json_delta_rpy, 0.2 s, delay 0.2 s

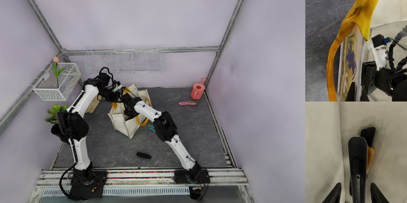R 400 94 57, 21 30 -93, -45 -81 -37, 45. L 439 144 190, 17 -50 -85, -37 -83 41, 5. Camera -124 -86 878, 63 1 -78, -1 -100 -2

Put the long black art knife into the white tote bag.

{"right": {"position": {"x": -2.0, "y": -5.5, "z": 36.6}, "rotation": {"roll": 0.2, "pitch": -1.8, "yaw": 1.1}, "grip": 0.50}, "left": {"grip": 0.00}}
